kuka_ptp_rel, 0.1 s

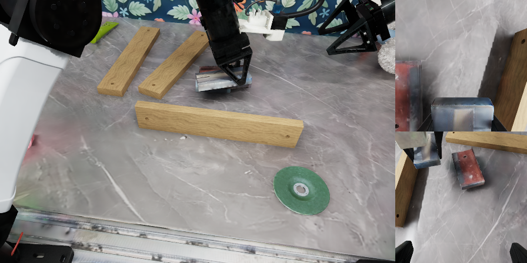R joints -7 125 112 -80 -50 -91, 426 -231 154, 5 77 -64, 99 -10 -6, 92. L joints -37 132 123 -68 20 41, 365 -44 103, -4 -38 -92, -98 -15 10, 51. Camera -104 28 419, 69 1 -73, 4 -100 2

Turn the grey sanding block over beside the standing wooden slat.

R: PTP_REL {A1 -0.17, A2 -0.09, A3 -0.01, A4 0.35, A5 0.26, A6 -1.07}
R: GRIP(93.0)
L: PTP_REL {A1 -0.60, A2 -0.07, A3 -3.54, A4 2.79, A5 -0.72, A6 0.76}
L: GRIP(10.0)
